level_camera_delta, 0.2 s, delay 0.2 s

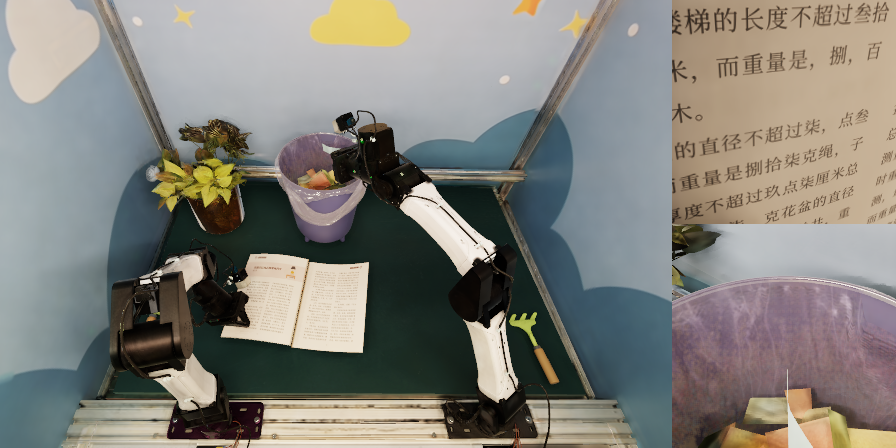R 18 546 678, -53 37 76, 82 0 57, 0. L -205 841 362, 49 87 -10, 87 -49 -8, 0. Camera 872, 3 77 64, 100 -4 0

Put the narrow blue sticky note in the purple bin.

R500503502500501500499 L506509506504500499500
